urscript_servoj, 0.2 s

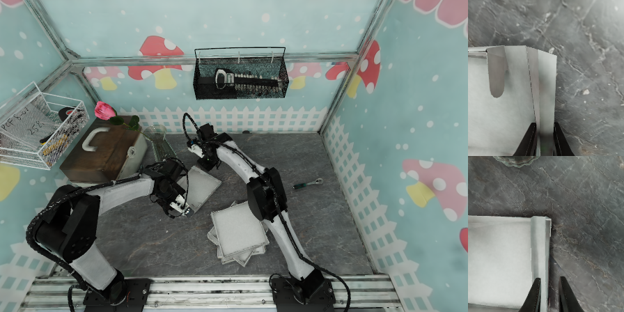R joints 36 143 133 -56 -9 -20, 463 48 84, 26 35 -90, 83 -56 2, 17. L joints -25 103 62 -40 2 106, 307 156 24, 12 -11 -99, -76 63 -16, 14. Camera -53 -79 796, 62 0 -78, 0 -100 0
servoj([0.6201, 2.4892, 2.3269, -0.9808, -0.1492, -0.3523]) # right
rq_move(208) # right
servoj([-0.4397, 1.7944, 1.0827, -0.6968, 0.0389, 1.8443]) # left
rq_move(218) # left

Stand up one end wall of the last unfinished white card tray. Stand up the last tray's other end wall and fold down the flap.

servoj([0.6099, 2.5435, 2.3262, -0.9804, -0.1639, -0.3779]) # right
rq_move(209) # right
rq_move(229) # left
